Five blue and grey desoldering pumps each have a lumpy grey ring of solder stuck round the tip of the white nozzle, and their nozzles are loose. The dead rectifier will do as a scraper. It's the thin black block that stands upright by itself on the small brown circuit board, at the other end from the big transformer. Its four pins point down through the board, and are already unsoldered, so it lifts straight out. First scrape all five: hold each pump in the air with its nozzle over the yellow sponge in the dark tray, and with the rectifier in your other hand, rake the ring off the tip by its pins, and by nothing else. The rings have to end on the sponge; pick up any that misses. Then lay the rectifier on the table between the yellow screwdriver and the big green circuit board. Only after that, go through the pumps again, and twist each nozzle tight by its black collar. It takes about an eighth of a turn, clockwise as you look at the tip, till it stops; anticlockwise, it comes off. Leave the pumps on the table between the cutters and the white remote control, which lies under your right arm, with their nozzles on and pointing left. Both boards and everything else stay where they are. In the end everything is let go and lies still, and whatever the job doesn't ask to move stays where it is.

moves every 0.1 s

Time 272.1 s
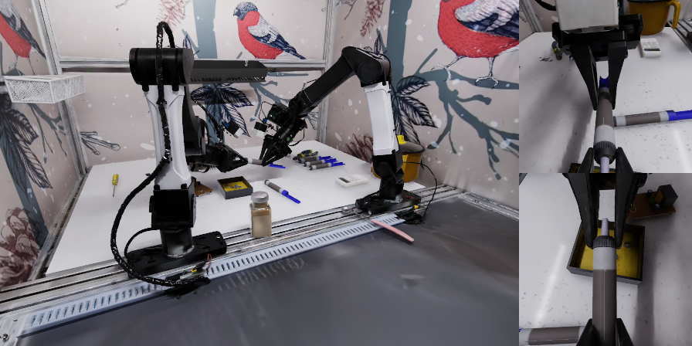C521 R501580468437567461447499585018 L488574459580533550549511414018

L500497501532513518490
R501499498 L500500500500500500490
R501499497 L500500500500500500490
R501499497 L500500500498499498490
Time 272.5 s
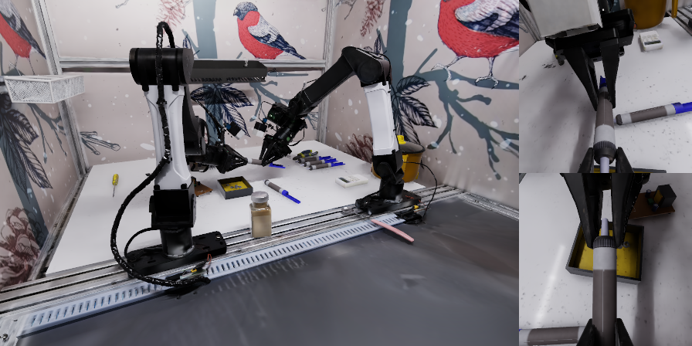C521 R501580468437567461447500585018 L488574460580534550546521414018

hold
hold
L500500500500500500523
L500500500500500500523
